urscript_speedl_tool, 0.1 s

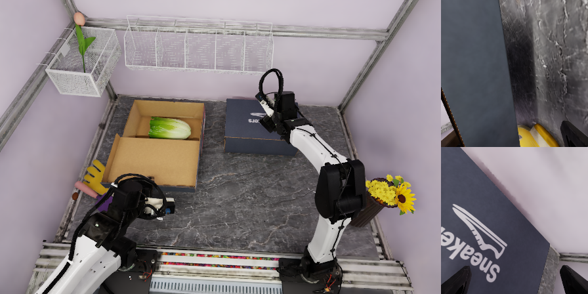R 234 721 646, 6 59 81, 69 -61 39, 91. L -226 791 334, 16 67 72, -14 74 -66, 91. Camera 908, 2 83 55, 100 -2 0

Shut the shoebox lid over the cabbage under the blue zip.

speedl(in_tool([0.004, 0.005, 0.001, -0.02, 0.02, 0.01]), a=5) # right
rq_move(0) # right
speedl(in_tool([-0.021, -0.087, 0.050, 0.56, 0.09, 0.08]), a=5) # left
rq_move(0) # left
